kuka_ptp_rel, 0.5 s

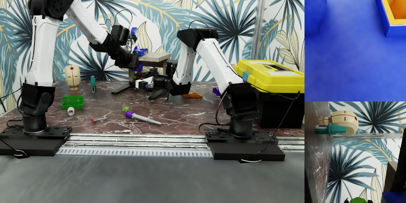R joints 25 143 72 77 -45 -88, 453 43 92, 33 94 7, -4 -6 100, 18. L joints -31 105 62 16 -9 -3, 459 54 144, 82 -33 -47, -38 -92 -2, 26. Camera -658 -73 354, 95 4 -32, 4 -100 0

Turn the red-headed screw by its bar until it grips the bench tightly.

R: PTP_REL {A1 -2.84, A2 1.26, A3 4.78, A4 -4.36, A5 -10.37, A6 -0.98}
R: GRIP(11.8)
L: GRIP(0.0)
